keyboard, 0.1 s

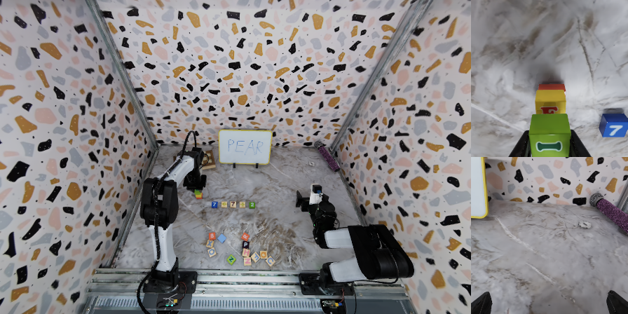R 365 784 459, 3 25 97, 100 -8 -1, 94. L -177 813 486, 0 100 -2, 100 0 -1, 28. Camera 883, 1 75 66, 100 -2 0

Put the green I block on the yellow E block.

L> f2 x11
